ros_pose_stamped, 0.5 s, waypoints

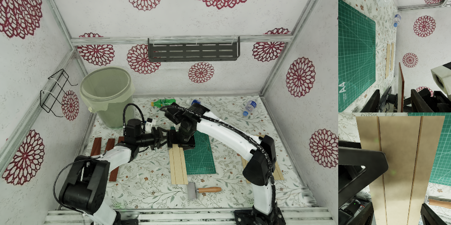R 272 20 182, 0 25 -97, 0 -97 -25, 67. L 339 49 170, 26 -93 -27, 3 -27 96, 43. Camera -104 68 878, 64 -3 -77, -7 -100 -2
right_pose: {position: {x: 0.2723, y: 0.0204, z: 0.1820}, orientation: {x: -0.992, y: 0.001, z: -0.001, w: 0.128}}
right_gripper: {position: 0.0671}
left_pose: {position: {x: 0.3393, y: 0.0487, z: 0.1698}, orientation: {x: 0.792, y: 0.089, z: 0.096, w: 0.596}}
left_gripper: {position: 0.0432}

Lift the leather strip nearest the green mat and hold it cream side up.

right_pose: {position: {x: 0.2732, y: 0.0196, z: 0.1819}, orientation: {x: -0.991, y: 0.000, z: -0.005, w: 0.131}}
right_gripper: {position: 0.0609}
left_pose: {position: {x: 0.3384, y: 0.0428, z: 0.1774}, orientation: {x: 0.785, y: 0.077, z: 0.106, w: 0.605}}
left_gripper: {position: 0.0424}
